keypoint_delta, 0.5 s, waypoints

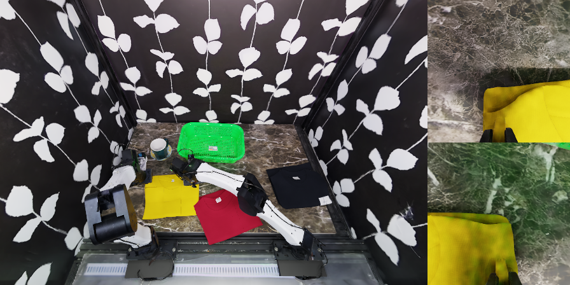R -86 840 443, 1 91 41, 99 -7 15, 10. L -329 814 425, 0 94 35, 100 -3 9, 9. Camera 880, 1 77 63, 100 -1 0

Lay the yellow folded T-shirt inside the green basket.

R506458504499491515480494512 L499481502482497511500495512
